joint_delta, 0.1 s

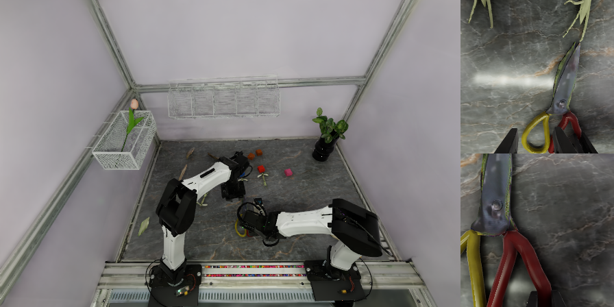R joints 67 97 48 -25 22 62, 186 -33 19, 46 9 -88, 4 -100 -8, 13. L joints -39 111 88 -64 5 -44, 283 57 83, -4 -10 -99, 10 -99 10, 31. Camera -131 63 880, 66 1 -75, -3 -100 -4

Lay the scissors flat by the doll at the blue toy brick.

R498505507505499488487 L484395329535616477501
